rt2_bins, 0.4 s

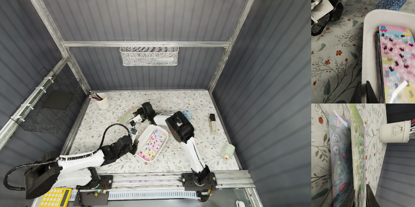R 449 104 50, 44 76 -49, 37 34 86, 17. L 216 68 66, 61 -46 -65, -53 -84 10, 6. Camera -126 -47 876, 64 -1 -77, -2 -100 0

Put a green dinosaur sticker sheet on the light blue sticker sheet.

0 111 107 138 126 129 129 177 128 128 128 128 128 128 255
